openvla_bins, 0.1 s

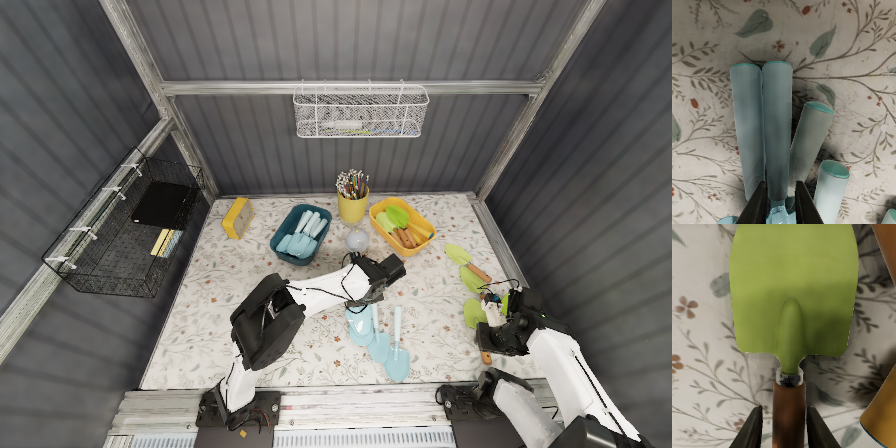R 416 332 719, 1 50 87, 99 14 -9, 34. L 73 220 785, -4 37 93, 98 -16 11, 22. Camera 799, -1 -63 -78

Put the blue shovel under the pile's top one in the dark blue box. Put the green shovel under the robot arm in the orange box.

128 128 128 128 128 128 94 128 128 129 129 128 128 62
